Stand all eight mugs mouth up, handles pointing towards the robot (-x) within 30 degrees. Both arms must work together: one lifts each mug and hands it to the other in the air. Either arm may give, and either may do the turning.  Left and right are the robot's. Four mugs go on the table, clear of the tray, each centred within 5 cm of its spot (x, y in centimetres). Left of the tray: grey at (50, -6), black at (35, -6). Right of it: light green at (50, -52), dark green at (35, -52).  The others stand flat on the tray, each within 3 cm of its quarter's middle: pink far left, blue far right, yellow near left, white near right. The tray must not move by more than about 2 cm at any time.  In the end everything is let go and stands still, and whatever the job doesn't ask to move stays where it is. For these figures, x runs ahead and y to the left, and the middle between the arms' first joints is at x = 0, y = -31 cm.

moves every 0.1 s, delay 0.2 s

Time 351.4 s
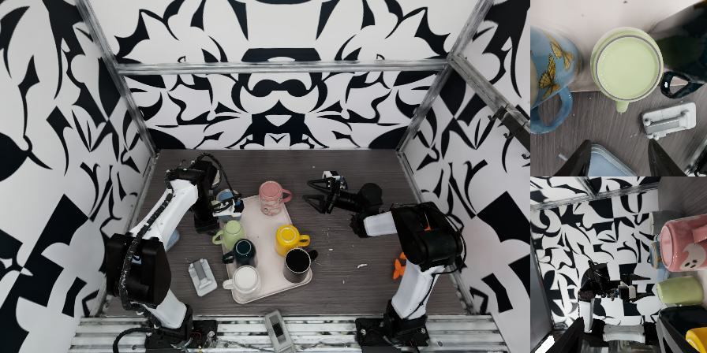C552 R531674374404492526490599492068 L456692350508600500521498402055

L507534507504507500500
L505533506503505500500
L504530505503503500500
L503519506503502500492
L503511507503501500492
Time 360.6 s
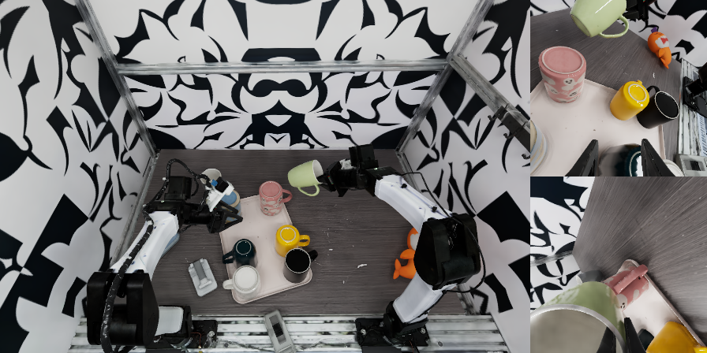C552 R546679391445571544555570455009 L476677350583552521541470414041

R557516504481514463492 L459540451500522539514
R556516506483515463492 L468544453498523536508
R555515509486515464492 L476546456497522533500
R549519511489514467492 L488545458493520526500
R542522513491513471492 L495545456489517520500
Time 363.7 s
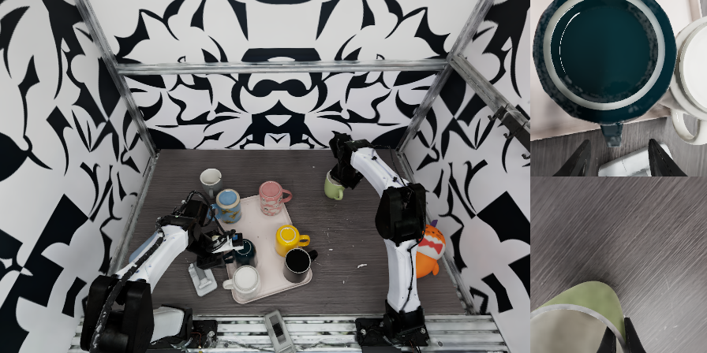C552 R576703401524595520570497429009 L466709330541591502511497401055

R501505494496500499520 L504500510504498499460
R501504490494500499500 L503498508503498499460
R494491498499500502500 L502497506502498499470
R486478507504499506500 L501497505502499500486
R478461500511499515500 L502493503500499500486
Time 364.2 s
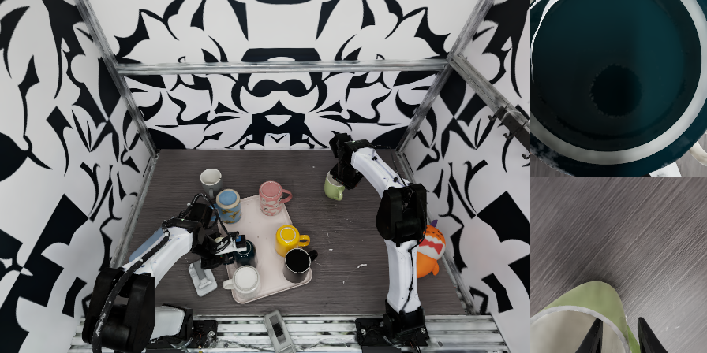C552 R576703401524595521570498429033 L467711331542591503512498401015

R471452488516498522500 L503489502498498500486
R466454472519497528500 L506478504497497498490
R462460469521496532500 L510467508497496497490
R457470472523495535500 L514455515494491491490
R454475477524494537500 L518448519491487487490
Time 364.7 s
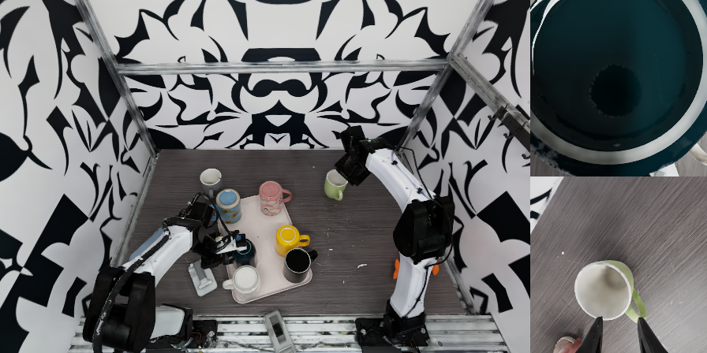C552 R571681393504590543566530431033 L467709331540592501514495401015

R451475480526494538500 L520444525487480481490
R449471483528494539500 L521442526485476477490
R447468485530494539500 L522441527482472474490
R446467486530494539500 L523441526480471472490
R446468487529493539500 L526441526478471470490
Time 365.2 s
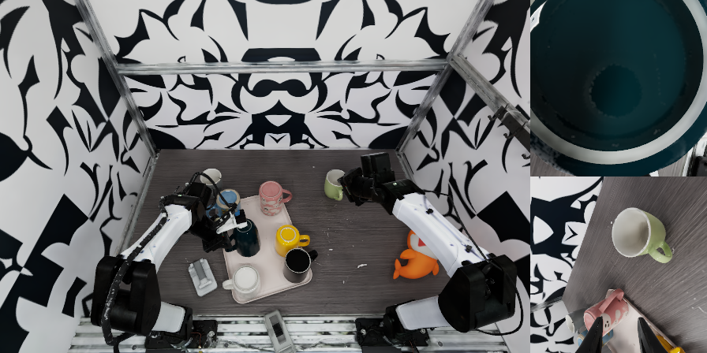C552 R559672377470566569544574449033 L471694339551586497534477409015

R448467486528493538500 L527441526478471469490
R452465485528492538500 L528441526477472469490
R456462481528493538500 L529440526477473468490
R461461479527493537535 L531440526476475469490
R464460477526494536535 L532440525476476469490
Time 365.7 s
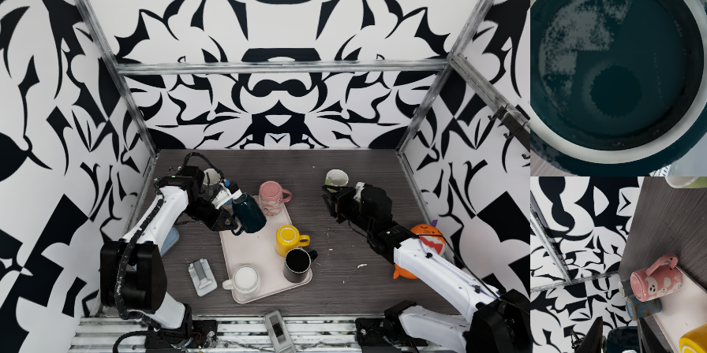C552 R541667367445525580509597476033 L477681348571570496554442439015

R467467479522494532518 L536442524477479470490
R468479480518494528500 L539443522477482471490
R473491484512495521500 L544448516478488473490
R477497488509496515500 L546452510479493475490
R487495493507498510500 L540458506485497479490
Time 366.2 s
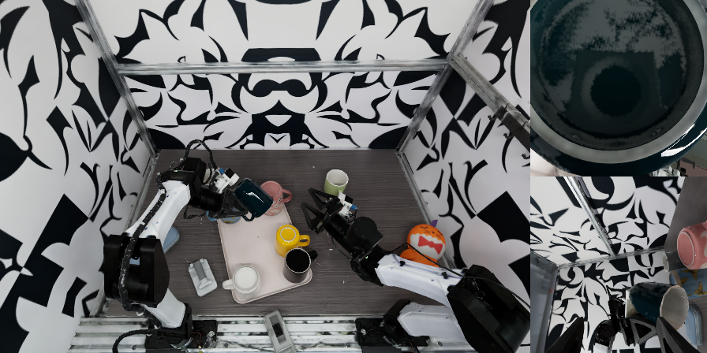C552 R526662358436489576477597494068 L487672354586552498551415484015

R494496496506499506500 L533463503489499482490
R497499498504499503500 L522467504496501485490
R496505498 L514471504501502487490
R495510499 L509473504505502489490
R494512499500498497500 L508474503507503490490
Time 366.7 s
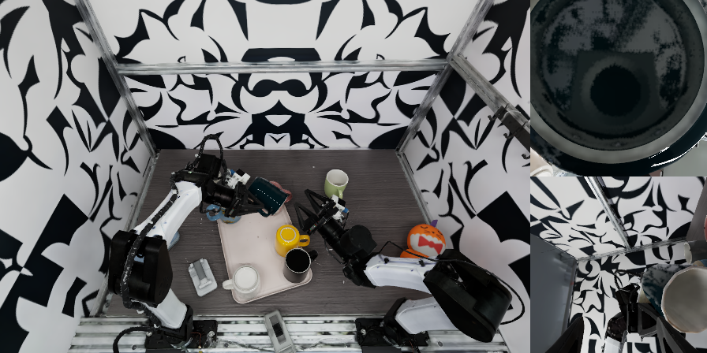C552 R524658357438478575467594501068 L497668354590542494543410507015

R494512499500498497500 L507474502508504490490
R496507498 L507474501509504490490
R497503498 L507475501509504491490
R498500498 L506478501508503492490
R498500499 L504482500506502495490
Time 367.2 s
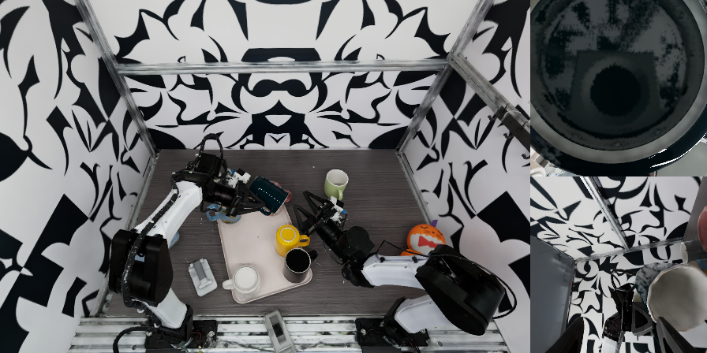C552 R524661357437479575468595500068 L498666355592539494539408506015

L502485500505501497490
L500489500504501498490
L500491499503500499490
L499495499
L499498499
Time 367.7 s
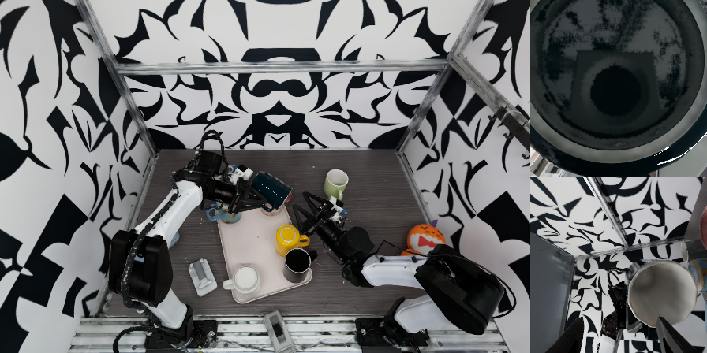C552 R523660357436478574468595501068 L499662355594534494534406501015

hold
L499503501
L499503501
L499503501
L499503501
L499503501
L499503501
L500503501
L500503501
R495499506 L500503501
R489497511501501500500 L500503501
R481494519 L499503501
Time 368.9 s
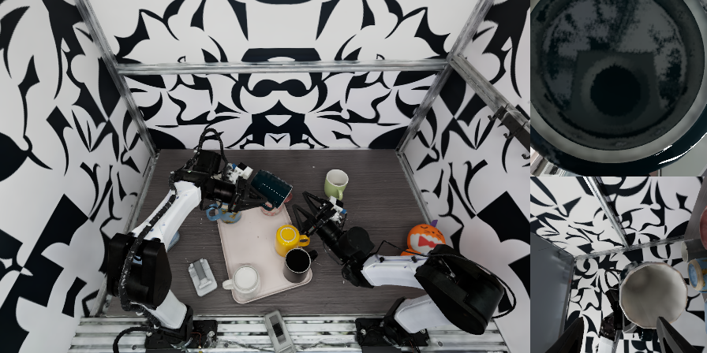C552 R523661357436479574469595500068 L499661355594534494534406500015

R476489523503501501500 L500503501
R477484523504501502500 L500503501
R480483522503501502500 L500503501
R487484516503501502500 L499503501
R491487511 L500503501
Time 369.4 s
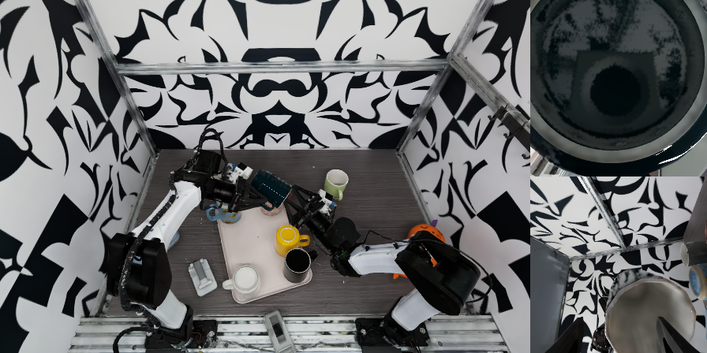C552 R515661365436479574469595501068 L499661355594534494534406500015

R496492506501501501460 L500502501
R498495505500501500460 L500502501
R498495504501501500460 L500502501
R499494504501501501471 L499502501
R499493503501501501481 L500502500
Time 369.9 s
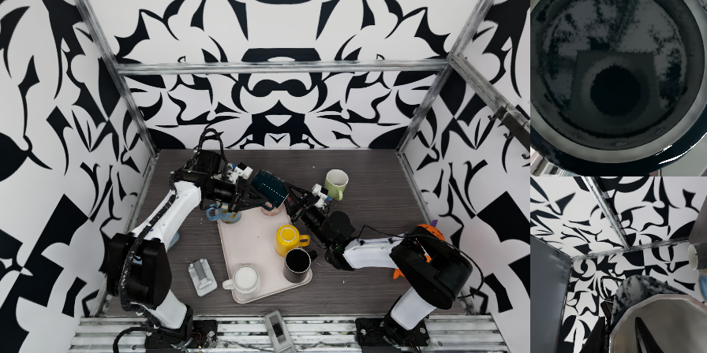C552 R513659367436478574469595501019 L499661355594534494534406500015

R498494503500501501493 L500501501
R499494503500501501493
R499495502500501501493
R499495501 L499502497501502501528
R500496501 L498502493500503501528
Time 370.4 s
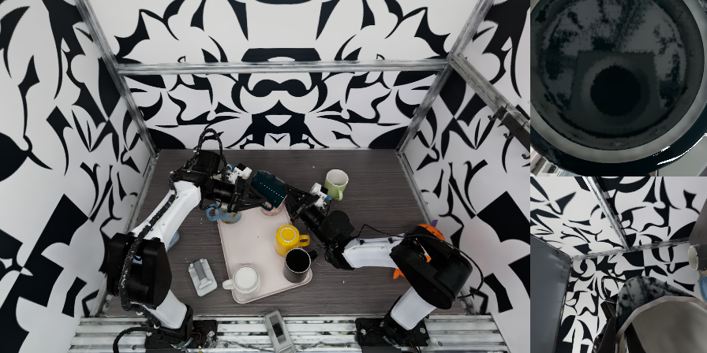C552 R512659367436478574470595502009 L498661355594534494534406503015

R500495501 L490502491498503502522
R502488499504500504493 L481503487494502503500
R502502497500497494493 L471502496498502507500
R503517495495495483493 L463503504503502510500
R512520493493493474493 L466509514512506516500
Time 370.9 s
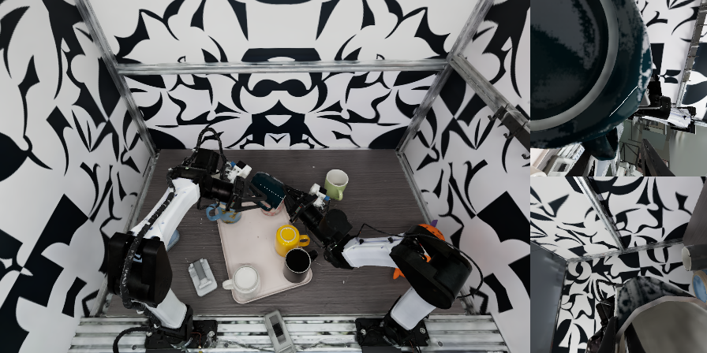C552 R512661368436482575472596499009 L496660354593535493535406493041

R520519489492491469493 L472516516518509522500
R529508486495491469493 L481527515519512527500
R531504485496490469493 L485534515519512530500
R530505484495489468493 L490537516520512532500
R529505485494488467493 L494538518521513533500
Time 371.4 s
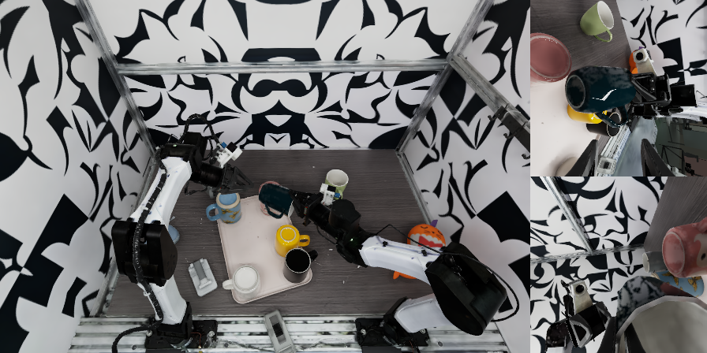C552 R521668367431515571507599486008 L487658367585553501548423458041

R531506483493488466493 L496537522522512533500
R532508482493487466493 L496537528524511533500
R533510481492486465493 L498539531525510532500
R535511480491486464493 L500539535526510532500
R535513483491485463493 L505544533523509529540
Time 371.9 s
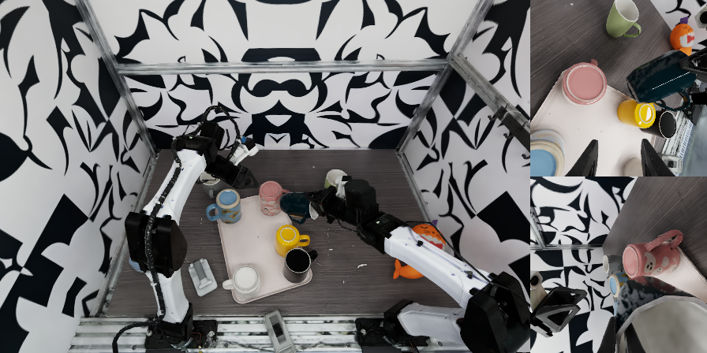C552 R533669365439550562548585479008 L491666375565575510555463425041

R536518487490485462493 L510549531520508526540
R538528494489486459493 L507551522511504520532
R540535498489486458493 L503555513503500516513
R540539503490486458493 L495545507498496512506
R539540508491485459493 L490533503497495509500
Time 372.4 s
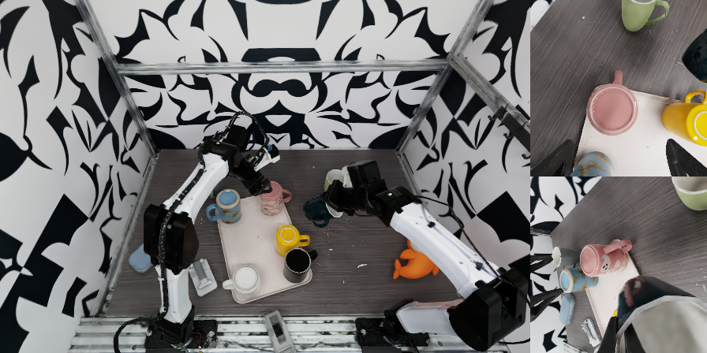C552 R545672365461578548583552483008 L499678384550583523545497411093

R535540512492486462493 L489522500496494507500
R531539515493487466493 L489519498496495507500
R526540510494490473493 L489519496495494507500
R522540504495492479493 L489520496494494506500
R518535497495495486493 L491518495494495505500
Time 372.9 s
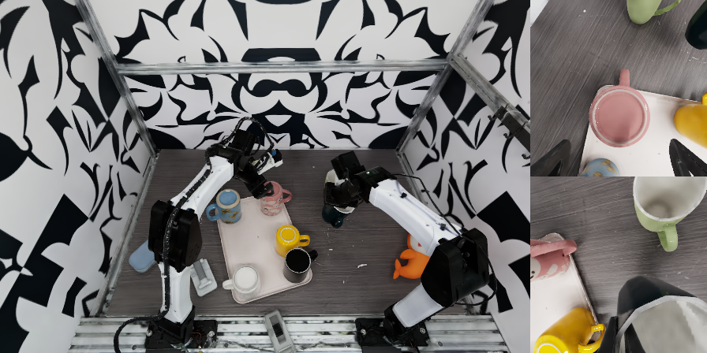C552 R554688372491593536599512496008 L499682386547585524546500411093

R515533492495497491493 L494513496495496504500
R514527489495499493493 L496508497496497502500
R512521488495500495493 L498505496497498501500
R511514490496501495493 L499503496
R511512490496501496493 L500502497
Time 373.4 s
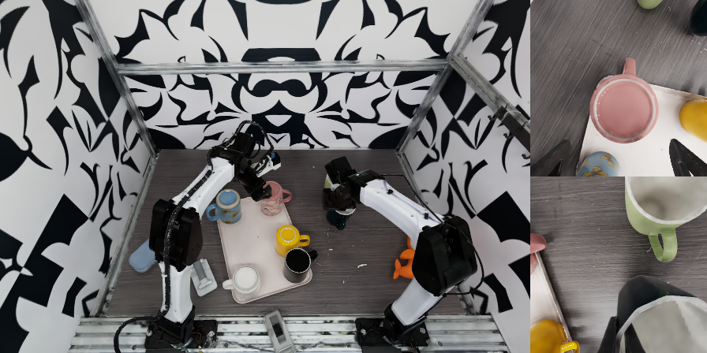C552 R556695373497594535600503500008 L497686386542587523549500413093

R511513489495501496493
R511513489495501496493
R509511489495500496493 L501498499
R508507492496500497493
R506504494497500498493
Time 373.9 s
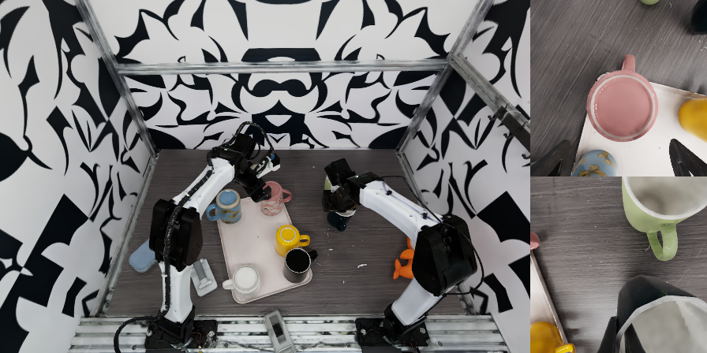C552 R557697372499594533600501500008 L496687385542588522550498413093

R504503495
R502502496
R500501498
R500500499
hold
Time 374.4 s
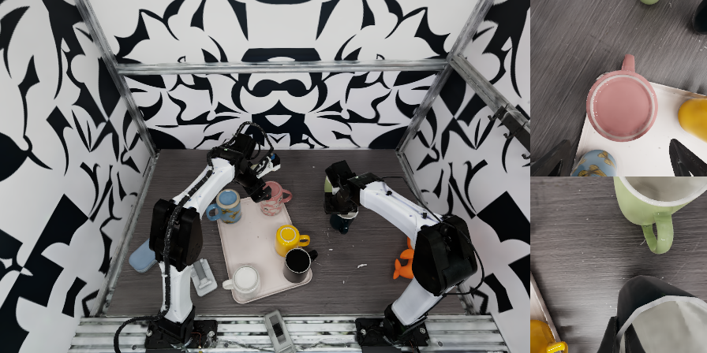C552 R558698371500595531600499500008 L496687385542588522550498413093

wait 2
R499502501 L505503505502500499500
R499504502 L509508510505500498500
R499507502 L513519512505500498500
R499509502 L516527513504500498500
R499511502 L517530514504499499500
R499511502 L517534515503499499500
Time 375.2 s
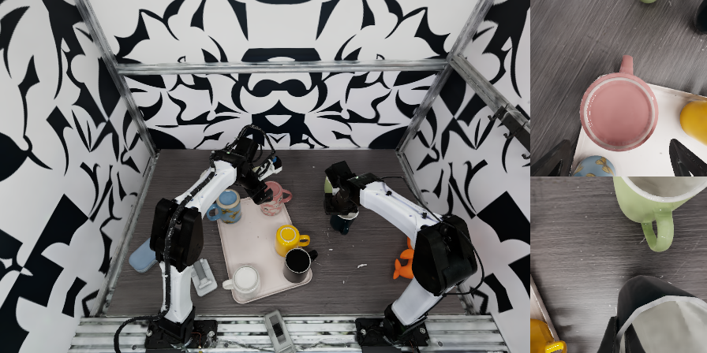C552 R559700370501595530600499500008 L499691385543587523548499412093

R499508501501500500527 L514532514
R499507499500500500527 L512528515502498500500
R501505494497500500520 L509521513
R501503491496500500500 L508516511501499500500
R497491486494501503500 L504509509
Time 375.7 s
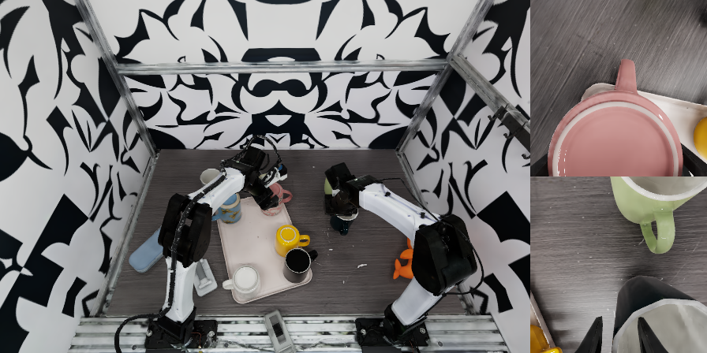C552 R559701371502595532600498500034 L504702387543587522548499412093

R493480482492501506500 L502505507
R482458484493504517500 L502502507502498500472
R473440488495508527500 L502502507502498500472
R468436489494512536500 L502497504500499500479
R468440488492514542500 L501492502500499500479
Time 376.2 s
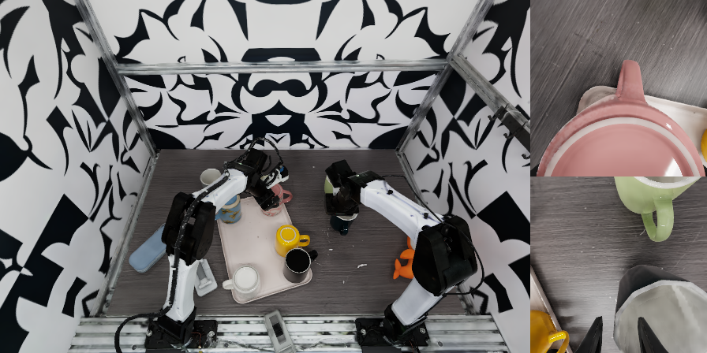C552 R557695368497596527600503499034 L504704387543588523548499412087

R469452486488514545500 L506476507504501497479
R469458485487512547500 L510460511508504494490
R470458487488511548500 L512445510516508488490
R471456489489510549500 L514431510525512482490
R472459491489509550500 L513420505534517476490
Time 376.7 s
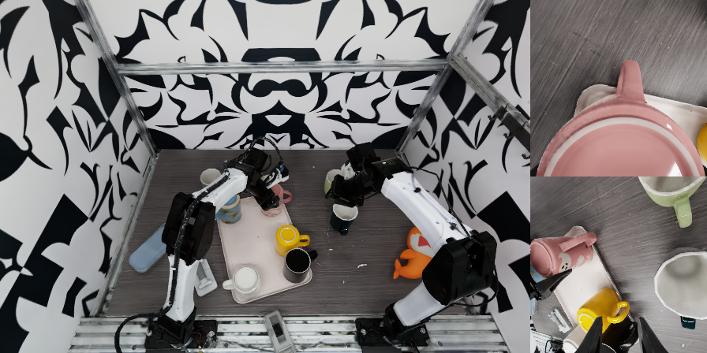C552 R550675368457586526584549477034 L505703387543588521547498412087

R473461492488508550500 L513408502541520471490
R473461494488507550528 L512406503546521468490
R473458495489505549528 L511408504549522466490
R473460493488502545515 L510415501551522467490
R474463491488500541500 L510418497551523467490
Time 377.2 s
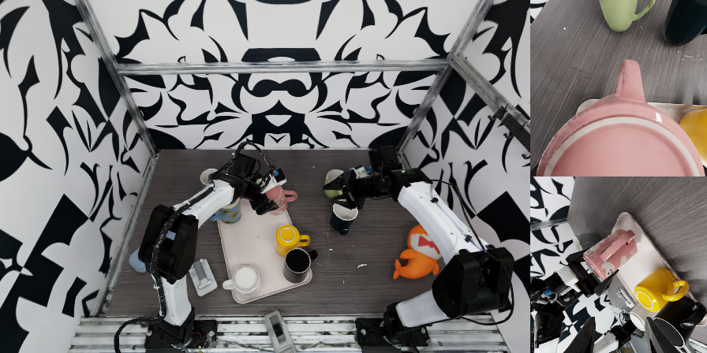C552 R545667366423558528543578455061 L505691379567568531532512406087

R477471491489498533500 L509418494553523468490
R482477490490496526500 L508413491554523469490
R487478492495495518500 L507412488555522471490
R491481493499495512500 L506412485555522472490
R493484492501495508500 L505419485551520475490
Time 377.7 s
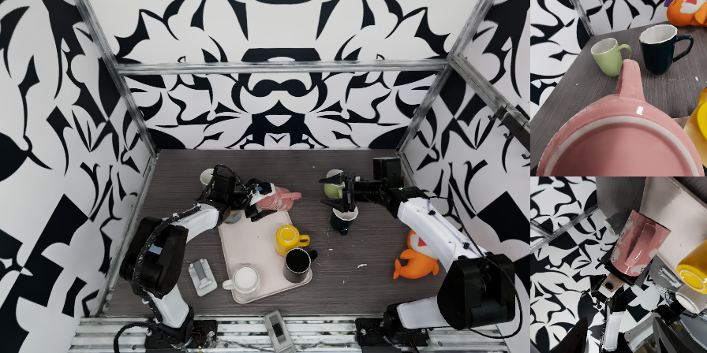C552 R540662366410534527512580441061 L506685374589533532520535408087

R494488491501495507500 L505430484546518477490
R494490491501495506500 L504449489536514483490
R494491490501495505500 L502464491528510487490
R495491492501495504500 L499468495522506491490
R496494494501496503500 L497469498518503492490
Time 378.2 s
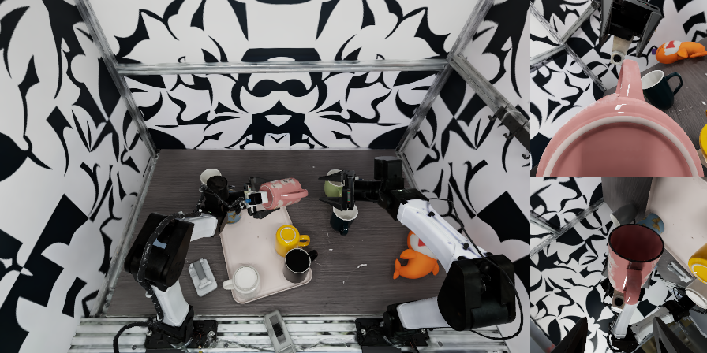C552 R539660365408529526509580441061 L509673369598502520514561422087

R497497496500497502500 L496471501515501494490
R498500498 L496475503513499495490
L495478505511498495490
L495479506510497496490
R501502501 L496481506510497496490
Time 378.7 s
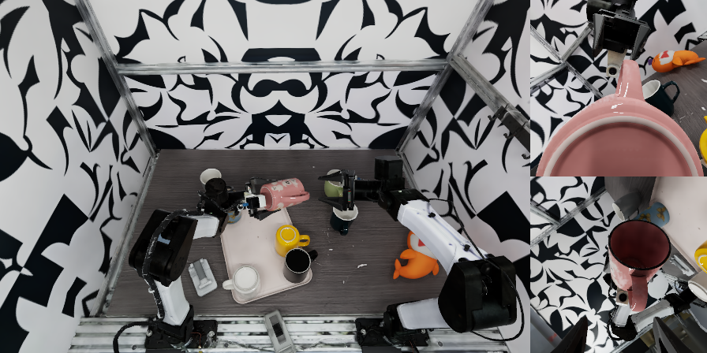C552 R538658364406526523508581442061 L509670367599498515513566426087

R501502501 L497484505508498497490
R501502501 L499486504507498497490
R501502501 L499489504505498498490
R501502501 L500492504503498499490
R501502501 L500496504
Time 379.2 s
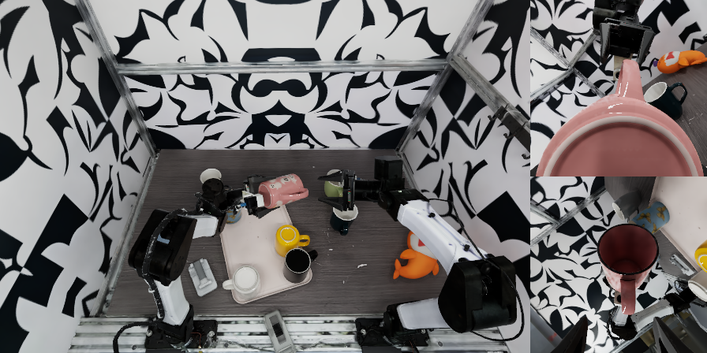C552 R538658364406526523508581442061 L508666368599494515515571431087

L500498503
hold
hold
hold
hold
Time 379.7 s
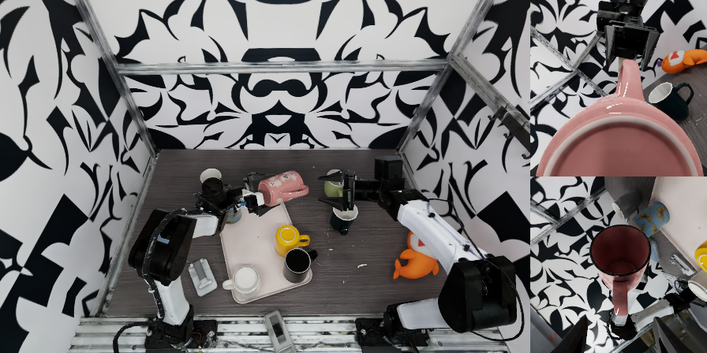C552 R538658364406526523508581442061 L508665369598493517517571432087

hold
hold
hold
hold
L500498499
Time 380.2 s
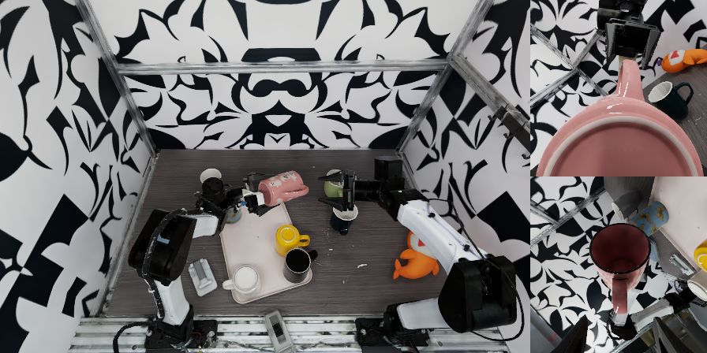C552 R538658364406526523508581442061 L508666369598493517517570431087

L500498499
L500498499
R493501503501503498500 L500498499
R486502506501505496500 L500498499
R475501504502504496500 L500498499
R468498502503503496500 L500498499
R469500504502503498500 L500498499
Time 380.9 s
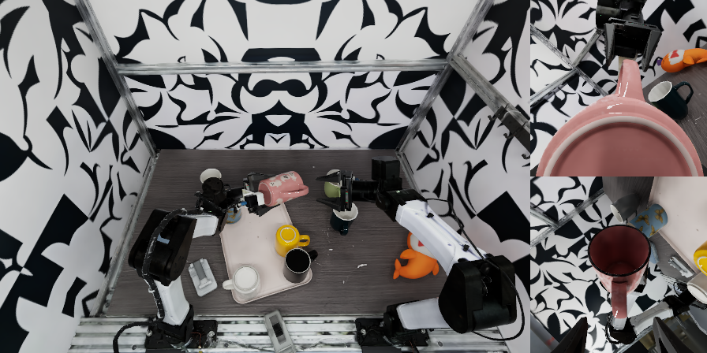C552 R534659363407529524511581442061 L508666369598493517517571431087

R472503507501503499500 L500498499
R482502510501503500500 L500498499
R488500510501503501500 L500498499
R494495508502503501460 L500498499
R496493506503502502460 L500498499
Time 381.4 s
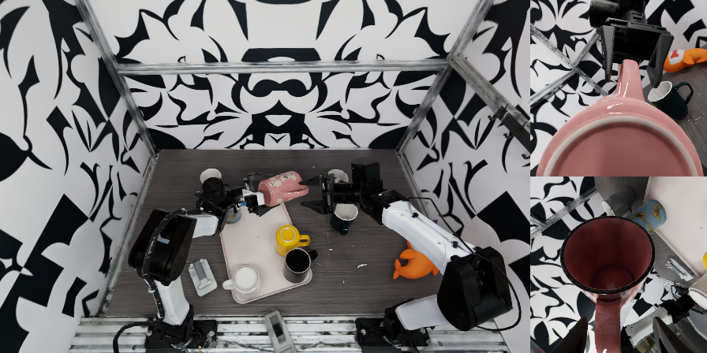C552 R524663363408533522514580441061 L508666369598493517517571431087

R497492505503502502460 L500498499
R497495503500502501478 L500497500
R497497502499501501485 L499497501
R497497502499501501485 L500497500
R498497501500501500485 L500497501
